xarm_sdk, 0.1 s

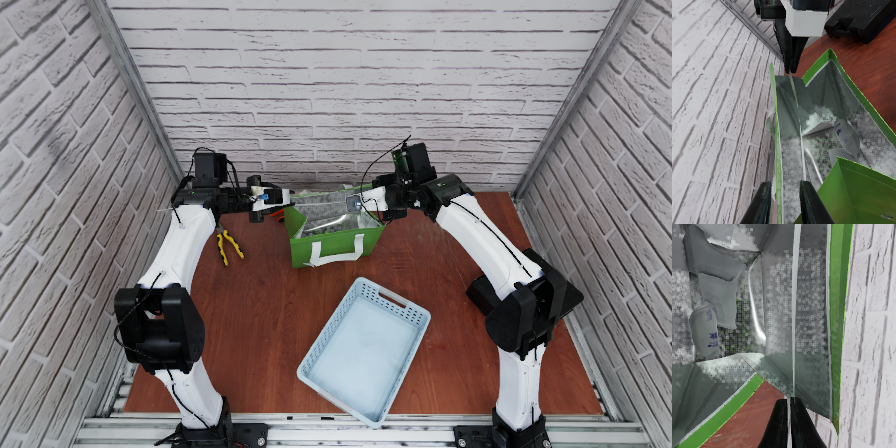R 486 -29 259, 56 48 -68, 71 16 69, 1. L 454 171 292, 38 -86 -35, -75 -7 -66, 19. Camera -103 59 886, 63 0 -78, 1 -100 1
right.set_servo_cartesian([485.7, -28.6, 258.8, 134.7, -14.5, 116.7])
right.set_gripper_position(12)
left.set_servo_cartesian([454.4, 170.9, 291.7, -117.7, -41.9, -136.6])
left.set_gripper_position(187)

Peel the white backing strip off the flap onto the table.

right.set_servo_cartesian([488.3, -28.5, 262.5, 133.1, -15.0, 116.2])
right.set_gripper_position(0)
left.set_servo_cartesian([455.7, 174.6, 289.8, -118.1, -42.3, -136.2])
left.set_gripper_position(192)
